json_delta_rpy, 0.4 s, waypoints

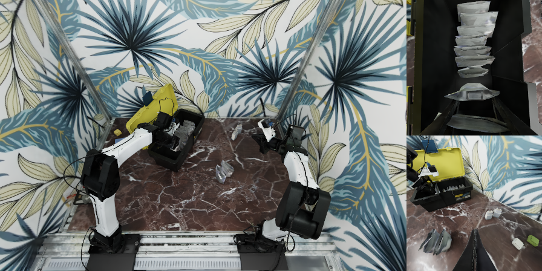R 401 -301 235, 69 62 -38, 67 -74 0, 0. L 447 99 127, 43 -19 -88, -43 -91 -1, 57. Camera -118 -58 894, 62 -1 -78, -1 -100 0

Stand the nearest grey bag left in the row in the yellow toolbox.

{"right": {"position": {"x": -0.1, "y": 0.2, "z": 0.3}, "rotation": {"roll": 0.1, "pitch": 0.1, "yaw": 0.0}}, "left": {"position": {"x": 2.5, "y": -1.8, "z": -18.7}, "rotation": {"roll": -0.4, "pitch": 0.2, "yaw": 0.0}, "grip": 0.43}}
